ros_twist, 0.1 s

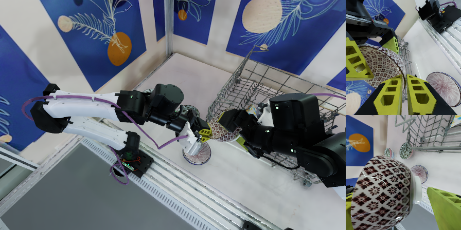R 166 -13 286, 25 66 -71, 12 -75 -65, 89. L 131 40 264, 34 -84 -42, -62 14 -77, 5. Camera -129 6 708, 49 31 -82, 54 -84 0

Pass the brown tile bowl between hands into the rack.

right_twist: {linear: {x: -0.001, y: 0.012, z: -0.017}, angular: {x: 0.00, y: 0.00, z: 0.00}}
right_gripper: {position: 0.090}
left_twist: {linear: {x: 0.000, y: 0.000, z: 0.000}, angular: {x: 0.00, y: 0.00, z: 0.00}}
left_gripper: {position: 0.000}
